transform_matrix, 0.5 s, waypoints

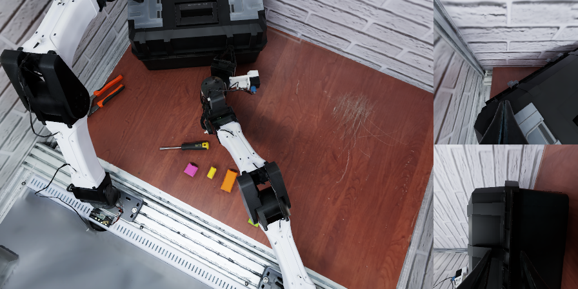R 550 163 107, 99 16 -2, -2 -2 -100, 43. L 598 464 197, 79 1 -62, 0 -100 -1, 0. Camera 143 3 754, 20 10 -97, 44 -90 -1
right matrix: 0.159 -0.016 0.987 0.550 -0.987 -0.025 0.158 0.163 0.022 -1.000 -0.020 0.107; gripper: 0.043
left matrix: 0.619 0.003 0.785 0.598 -0.006 -1.000 0.009 0.464 0.785 -0.010 -0.619 0.197; gripper: 0.000

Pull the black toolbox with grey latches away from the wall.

right matrix: 0.175 -0.020 0.984 0.561 -0.984 -0.022 0.175 0.164 0.018 -1.000 -0.023 0.106; gripper: 0.044
left matrix: 0.633 0.011 0.774 0.602 0.011 -1.000 0.006 0.466 0.774 0.004 -0.634 0.171
